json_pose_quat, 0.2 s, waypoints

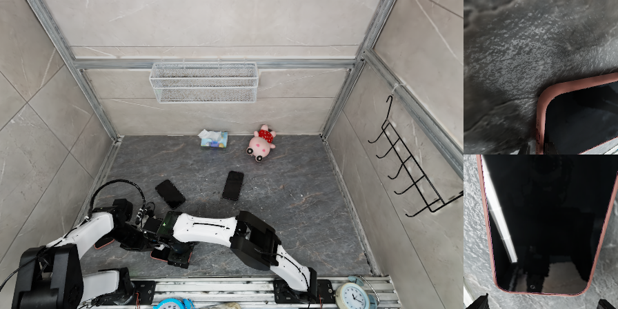R 118 104 40, -1 -3 -100, 98 -20 -1, 72. L 143 250 22, -10 -40 -91, -17 -89 42, 12. Camera -117 -57 888, 64 -1 -77, -1 -100 0
{"right": {"position": [0.118, 0.104, 0.040], "rotation": [0.006, 0.774, 0.633, -0.013], "gripper": 0.072}, "left": {"position": [0.143, 0.250, 0.022], "rotation": [0.211, 0.972, -0.095, -0.030], "gripper": 0.012}}

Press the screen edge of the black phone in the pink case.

{"right": {"position": [0.121, 0.106, 0.037], "rotation": [0.003, 0.774, 0.633, -0.002]}, "left": {"position": [0.145, 0.249, 0.022], "rotation": [0.216, 0.972, -0.093, -0.027]}}
